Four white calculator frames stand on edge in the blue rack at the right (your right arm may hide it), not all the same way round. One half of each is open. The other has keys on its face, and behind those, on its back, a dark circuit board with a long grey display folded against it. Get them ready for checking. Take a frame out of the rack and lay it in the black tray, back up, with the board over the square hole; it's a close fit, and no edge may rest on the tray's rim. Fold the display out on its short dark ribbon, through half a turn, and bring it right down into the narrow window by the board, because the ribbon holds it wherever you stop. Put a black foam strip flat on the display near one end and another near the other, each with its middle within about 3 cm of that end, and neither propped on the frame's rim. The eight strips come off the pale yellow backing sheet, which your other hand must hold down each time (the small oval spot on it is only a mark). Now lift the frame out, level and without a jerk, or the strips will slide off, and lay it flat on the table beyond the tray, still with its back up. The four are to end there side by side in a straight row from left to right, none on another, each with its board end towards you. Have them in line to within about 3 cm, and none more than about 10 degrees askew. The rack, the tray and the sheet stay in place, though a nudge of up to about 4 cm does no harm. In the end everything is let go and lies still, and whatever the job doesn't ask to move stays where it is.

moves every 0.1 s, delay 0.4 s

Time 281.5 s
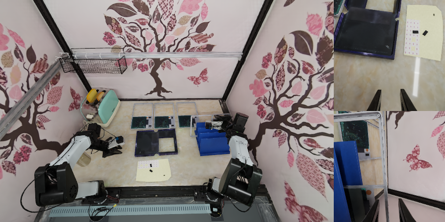C550 R576674381471544585499411546027 L430697337559580512520500402026

R494501503501497501500
R493500502501497501500
R493497500500497501500
R494495498
R494495497
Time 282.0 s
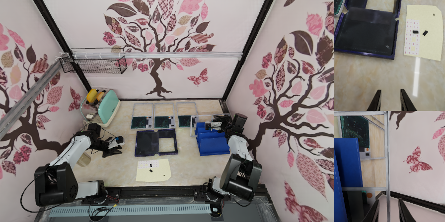C550 R576678383471544585497411545027 L430697337559580512520500402026

R494495497
R494495497
R494495498
R495495498
R497494498
R499493499
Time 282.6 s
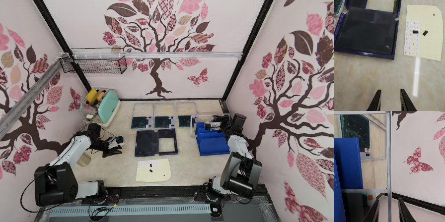C550 R576678383470544585496411545027 L430697337559580512520500402026

R500492500
R501493501
R501496501
hold
hold
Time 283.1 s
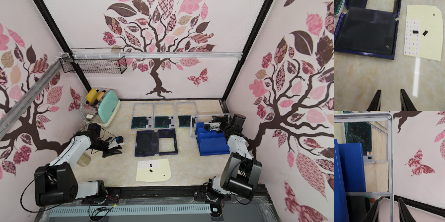C550 R575678382468544584497411546027 L430697337559580512520500402026

hold
R496501504501501499511
R490502508502502498511
R492504513502502498507
R498507516501504499500
R505510513499505500500
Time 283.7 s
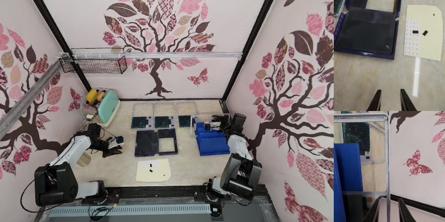C550 R574677383468544584497411545032 L430697337559580512520500402026

R507513514498505501500
R505510514499504501500
R505507513500503500500
R504507512500503500500
R504507512500503500500
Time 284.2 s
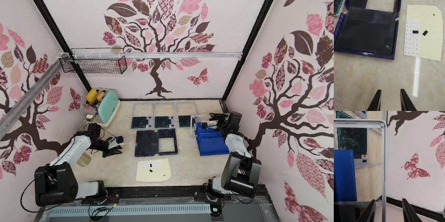C550 R571678386468543584494410544038 L430697337559580512520500402026

R504507510500503500500
R504508510500503500500
R504508509500504500500
R504508509499504501500
R503509508499503501500
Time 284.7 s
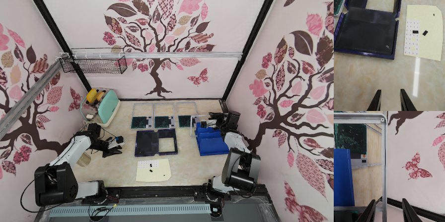C550 R571679389468543584494410543038 L430697337559580512520500402026

R504509507499503501500
R504507506499503500500
R504506505499503500500
R504506505499503500500
R504506504499503501500
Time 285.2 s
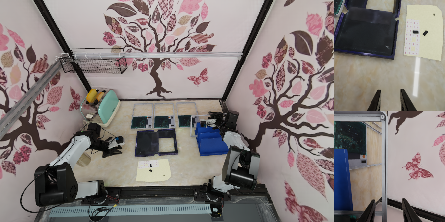C550 R570680390468542585495410543038 L430697337559580512520500402026

R504506504499503501500
R504505504
R503503503
R501501501
R500500501
hold
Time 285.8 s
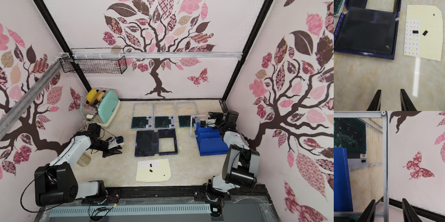C550 R571681391469543585496410544038 L430697337559580512520500402026

hold
hold
hold
R500501499500500500462
R500501499500500500462
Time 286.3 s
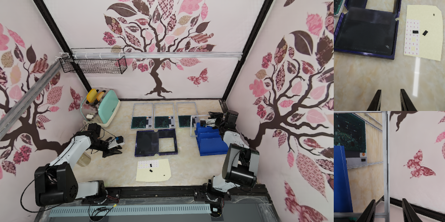C550 R571681392470543585496410544038 L430697337559580512520500402026

R500501499500500500483
hold
hold
hold
hold
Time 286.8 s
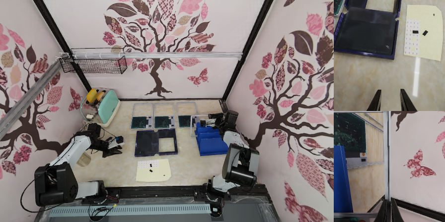C550 R571682392470543585497410544006 L430697337559580512520500402026

hold
R500494499
R500490500
R497474503
R494459506
R487439515
R481427520
R473430519499501500496
R469441514494502500496
R465467502486503501496
R464489495479504501496
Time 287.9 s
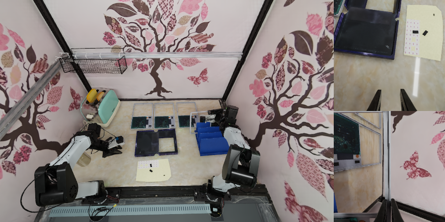C550 R566665398469541585495409542006 L430697337559580512520500402026

R467507489476505501496
R468516487474506500496
R467516486475506500496
R468513487477506499496
R468516486477505499496
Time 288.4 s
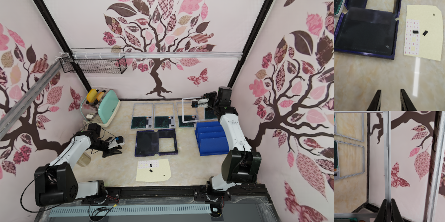C550 R549649401467551580494415552006 L430697337559580512520500402026

R470521486477505498496
R470525485477505498496
R470529485478505497496
R470531485479504497495
R471531486480504497495
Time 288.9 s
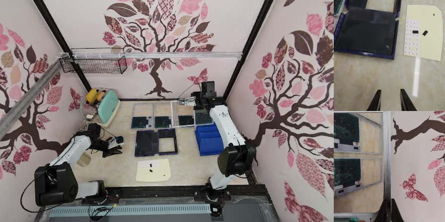C550 R534652398468567566494429570006 L430697337559580512520500402026

R482522489484504497495
R482522489485504497495
R480523488485504497495
R474527487484503497495
R470532486483502497495
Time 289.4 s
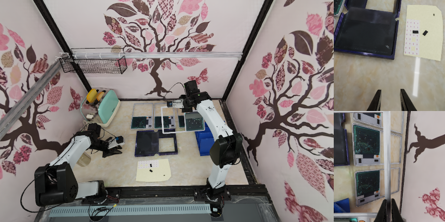C550 R519664395470582549493447584006 L430697337559580512520500402026

R472535485483502497495
R476533486484503498495
R478532486485503498495
R476532487486503498495
R478530487488502498495
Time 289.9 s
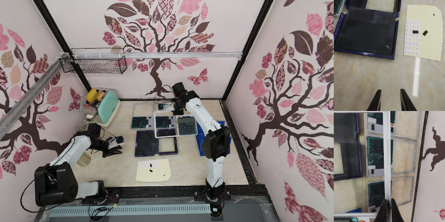C550 R507674392472589536492461592006 L430697337559580512520500402026

R476531486487502498495
R476532485487501499495
R477529487488501499495
R476532485487501499495
R476531485487501499495
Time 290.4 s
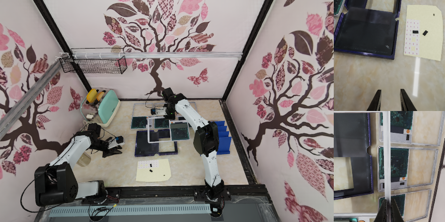C550 R496688389475594523493475596006 L430697337559580512520500402026

R477529485487501500495
R485521485488501500495
R489517486489501499495
R491514487490501499495
R490514486490501499495
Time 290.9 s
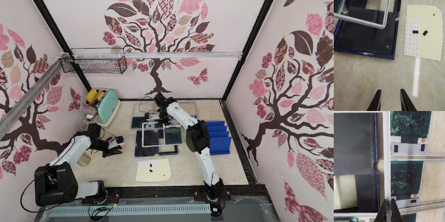C550 R486699388475596515493483598006 L430697337559580512520500402026

R491515484490500499495
R493514484490500499495
R495512485491500499495
R496510487491500499495
R496510487491500499495
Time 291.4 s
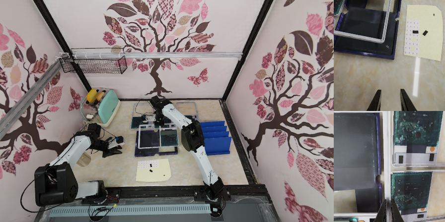C550 R481704387475596510494488599006 L430697337559580512520500402026

R496511486491500498495
R498510485491500498495
R500508485492500498495
R502506486492500498495
R503504487493500498495
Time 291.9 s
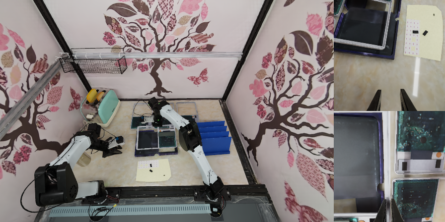C550 R478707387474596508494490599006 L430697337559580512520500402026

R503504487493500498495
R503504487493500499495
R502504489494500499495
R502504491495500499495
R501503494497500499495
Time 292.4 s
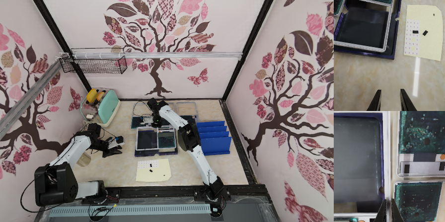C550 R477708386475597506494492599006 L430697337559580512520500402026

R501501497
hold
hold
hold
hold
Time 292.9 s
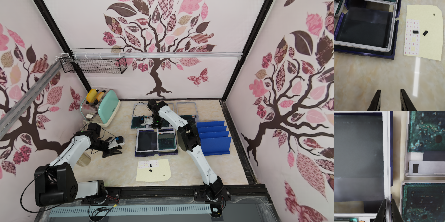C550 R478709383476597500494498600006 L430697337559580512520500402026

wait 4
R499503501
R499506501
R498508500501499500495
R499510500
R499509500
R499509500
R499509500
R499506500
R499503500
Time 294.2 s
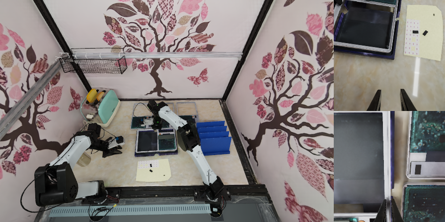C550 R478711383476597500494498600006 L430697337559580512520500402026

R500502500
hold
hold
hold
R500502499
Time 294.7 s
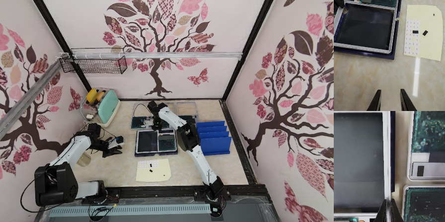C550 R478713383476597500494498600006 L430697337559580512520500402026

R499504499
R499504500
R499503501
R499501502
R499499502
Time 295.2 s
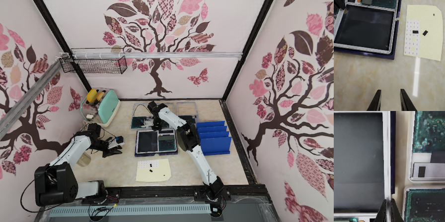C550 R478715383477597500494499600006 L430697337559580512520500402026

R500497502
R500497502
R500497501
R500497501
R500497501
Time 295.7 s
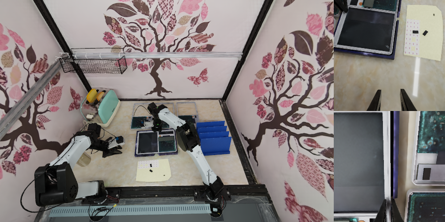C550 R477717383477597500493498600006 L430697337559580512520500402026

R500497501
R500497501
R500497501
R500498501
R500498501
R500498501
R500498501
R500498501
R500498501
R500498501
R500498501
R500498501
R500498501
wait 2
R500499501500500500523 L500500500500500500518
R500499501500500500523 L500500500500500500518
R500497501500500500518 L500500500500500500510
R499494502
R498490502
R498487502
R500482499
R502479497497500499500
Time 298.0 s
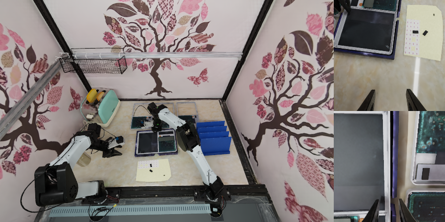C550 R477716383476597501493497600028 L430697337559580512520500402044

R504484489494504499500
R507494480491508500500
R511506468487515502500
R510505463487520505500
R503500466489524510500
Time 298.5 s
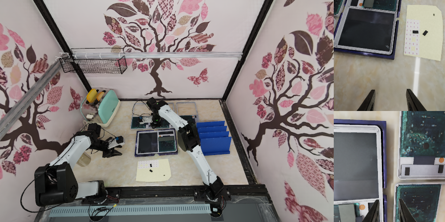C550 R475703386472596507493491599028 L430697337559580512520500402044

R497497472492526513500
R495499473492527514500
R495502472491528513500
R495503472490528513500
R495503472490528513500
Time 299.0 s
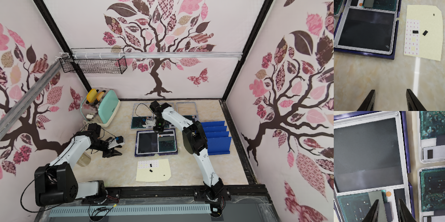C550 R483704371472596499514505599028 L430697337559580512520500402044

R496503471490529513500 L504501502
R497502471490529512500 L508501504
R498502471490529512500 L520502510500501499500
R498502471489528511500 L528503516500501499500
R499503474490526510500 L535504522501501499500
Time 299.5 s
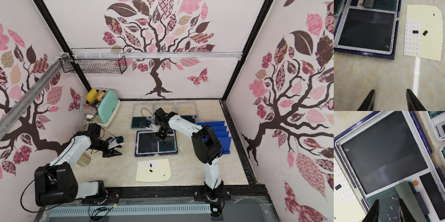C550 R486704357462593500543517589028 L430697337559580512520499402044

R498503477490524509500 L537503527502499498500
R498504480491522508500 L536500531503498498500
R499505480491521507500 L537499534504498498500
R500506480491520506500 L538499535504498499500
R502506479491520506500 L540500534504498499500
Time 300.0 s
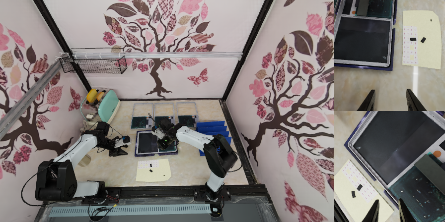C550 R489704344455589505565529570028 L442699339561579506514497401044

R500505488494516504500 L527499528504497499500
R501506488494516504500 L527499528504497499500
R501506487494517503500 L530499529505498499500
R505508481493519503500 L539500532505499499500
R503507488494515502500 L529499525505499499500
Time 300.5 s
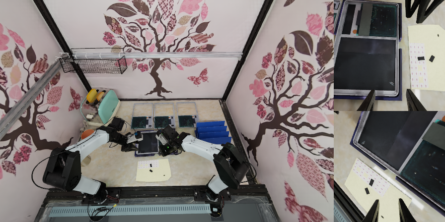C550 R491704334450586507576539552028 L457700347562578504511497401044

R503506489494516503500 L528499526504498499500
R503507488494517503500 L531499528504498498500
R506509481493519503500 L541500532504500498500
R504507487494515502500 L531500525504500499500
R503509492495515502500 L529500524504499499500
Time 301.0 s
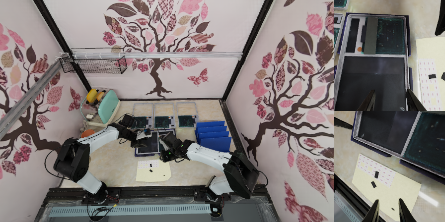C550 R492703327448585510581545537028 L468701353563578505510498401044

R502512494495515501500 L527500523504499499500
R504515491495514501500 L530502524504499498500
R503512492495512501500 L528503522504499498500
R501508498497510501500 L518502518504499499500
R499512502498508501500 L512504516504498499500
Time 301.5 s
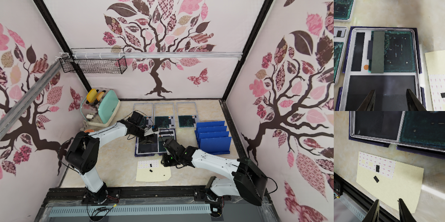C550 R495705319447584513584549522028 L480702360564577504507499400044

R498516503499506500500 L508506514504498499500
R499519503499504500500 L508509512504498499500
R499519503499503500500 L507510510503499500500
R498519503499503499500 L507511509503499500500
R499519503499503499500 L505511508
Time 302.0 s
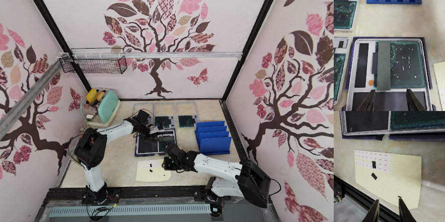C550 R496707317447584514585551513028 L486704363565576504507500400044

R498518503499503499500 L505511509503499500500
R499517503 L505511508
R499514503 L504510507
R499512502 L503508506
R500511502 L503506505
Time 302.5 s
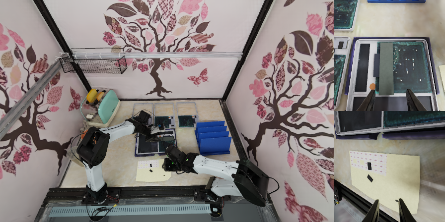C550 R496711316447584514585552512028 L487706364565576505507501400044

R500511502 L502506505
R501511502499502498500 L502506505
R501511502499502498500 L501506504
R501509501 L501504502
R501505501 L500502501
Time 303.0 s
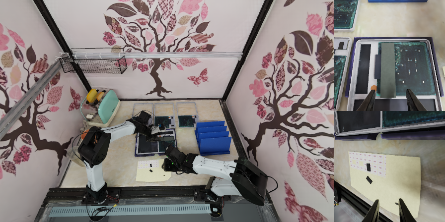C550 R495712317446583515584553512028 L488707365565576506507502400044

L500501500
hold
hold
hold
hold
